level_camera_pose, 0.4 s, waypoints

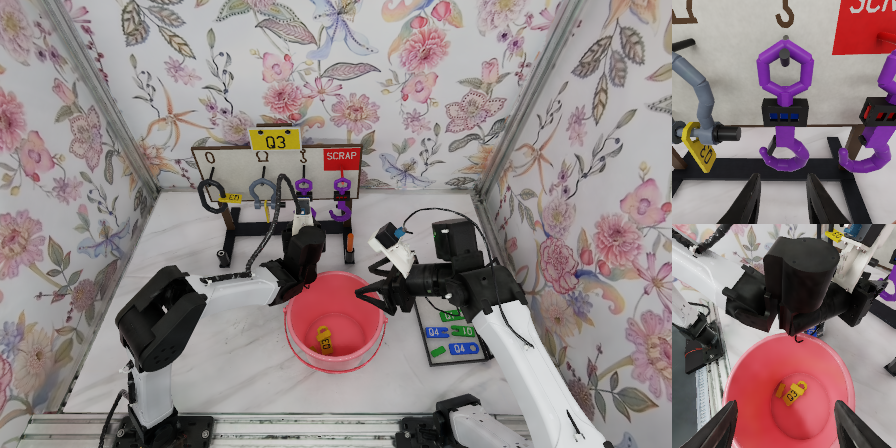R 68 583 344, -83 49 27, 42 24 88, 69. L -76 679 579, -6 19 98, 100 3 6, 35. Camera 880, 1 77 64, 100 -1 0
R517646336417549527542524588069 L481670395494519598600503506035

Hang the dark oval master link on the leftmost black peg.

R517646336417549526542524588070 L443667396495512599600505504042
